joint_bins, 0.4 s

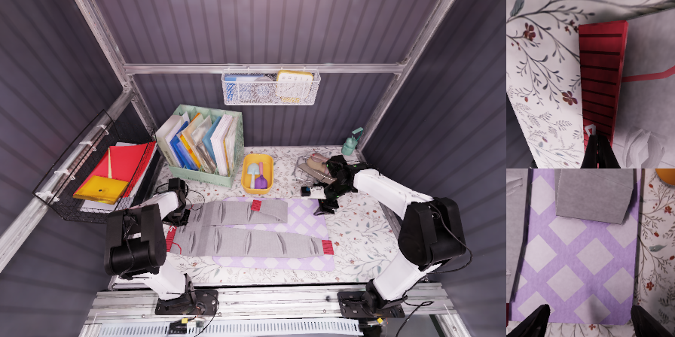R joints 12 103 76 -56 -22 -78, 331 -168 98, 1 39 -92, 100 2 3, 74. L joints 12 97 52 -38 -22 16, 275 424 28, 1 38 -93, -4 -92 -38, 0. Camera -44 80 798, 63 1 -78, 1 -100 0

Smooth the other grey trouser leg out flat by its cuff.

183 169 186 118 154 196 220 128 128 128 128 128 128 0
